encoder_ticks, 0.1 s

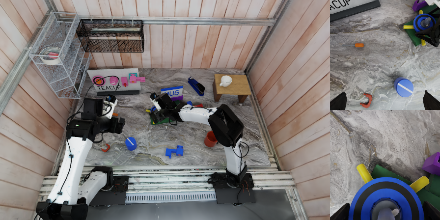R joints 46 117 78 -10 5 4, 376 59 57, 50 40 -77, 63 -78 1, 93. L joints -7 51 59 -61 8 9, 230 257 224, 57 -19 -80, -31 -95 0, 93. Camera -180 50 950, 54 -3 -84, -3 -100 2
2566,3385,2936,1931,2102,2098,93,1972,2631,2717,1355,2133,2150,93

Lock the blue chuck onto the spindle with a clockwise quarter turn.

2568,3335,2916,1891,2101,2101,94,1959,2657,2714,1344,2136,2295,94
